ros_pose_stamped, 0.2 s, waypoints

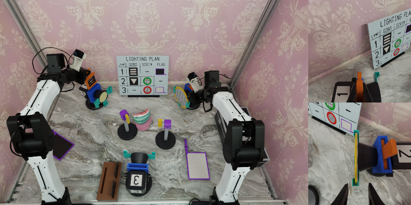R 492 -245 168, 58 30 -75, 48 -87 2, 31. L 581 280 256, 77 -40 -49, -48 -88 -3, 8. Camera -127 -39 879, 63 -1 -77, -1 -100 1
right_pose: {position: {x: 0.4922, y: -0.2448, z: 0.1678}, orientation: {x: -0.906, y: -0.238, z: -0.342, w: 0.077}}
right_gripper: {position: 0.0307}
left_pose: {position: {x: 0.5815, y: 0.2799, z: 0.2556}, orientation: {x: 0.835, y: -0.221, z: 0.491, w: 0.111}}
left_gripper: {position: 0.0077}

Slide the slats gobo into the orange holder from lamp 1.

right_pose: {position: {x: 0.4949, y: -0.2412, z: 0.1674}, orientation: {x: -0.902, y: -0.236, z: -0.349, w: 0.092}}
right_gripper: {position: 0.0295}
left_pose: {position: {x: 0.5816, y: 0.2800, z: 0.2555}, orientation: {x: 0.835, y: -0.221, z: 0.491, w: 0.110}}
left_gripper: {position: 0.0000}
